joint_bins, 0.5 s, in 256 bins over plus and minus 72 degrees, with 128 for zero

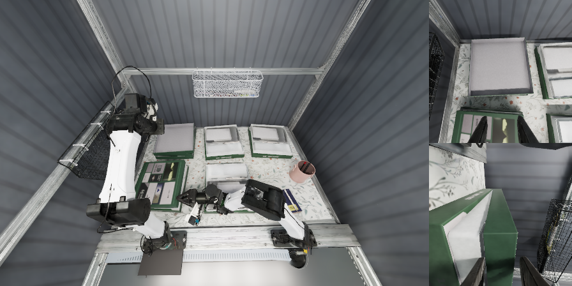R joints 67 132 62 65 -22 -94, 165 242 91, 2 100 -8, -1 8 100, 37. L joints 4 95 116 -68 2 2, 416 331 349, 67 2 -74, 2 -100 0, 29. Camera -46 68 798, 63 0 -78, -1 -100 -1

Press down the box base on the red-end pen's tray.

128 112 125 114 128 128 103 128 126 123 128 128 128 83
